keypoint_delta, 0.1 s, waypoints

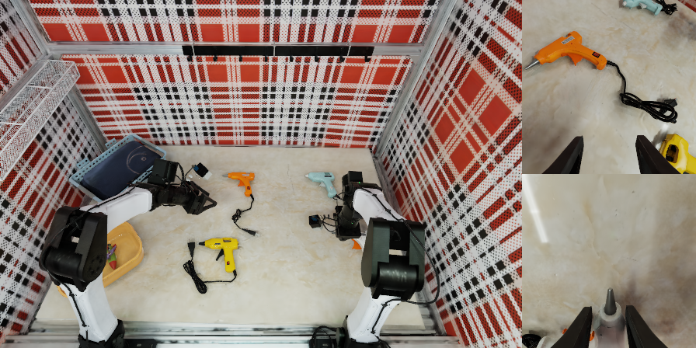R 269 846 448, 3 100 5, 4 -6 100, 31. L -168 793 543, 70 64 33, 57 -22 -79, 48. Camera 894, 0 77 64, 100 -1 0

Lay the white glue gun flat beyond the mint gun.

R491525499505497515501504453 L499500500503499496498500504
